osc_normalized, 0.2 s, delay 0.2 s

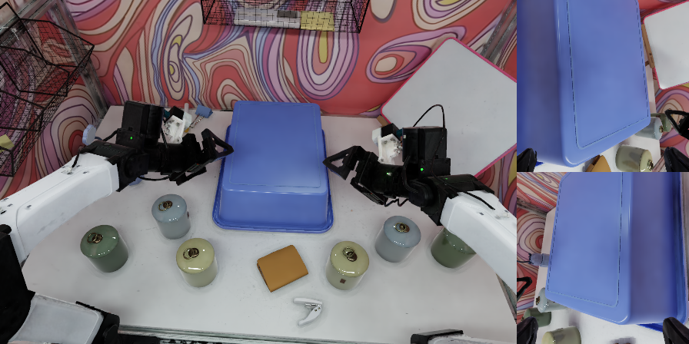R 337 -157 193, 56 61 -55, 7 -70 -71, 93. L 354 124 196, 50 -66 -55, -7 -67 74, 93. Camera -123 -3 736, 64 4 -77, 6 -100 0

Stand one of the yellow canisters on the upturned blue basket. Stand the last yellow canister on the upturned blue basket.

[-0.183, -0.010, -0.008, -0.153, -0.104, 0.091, -1.00, -0.184, 0.003, 0.005, 0.125, -0.101, -0.086, -0.99]
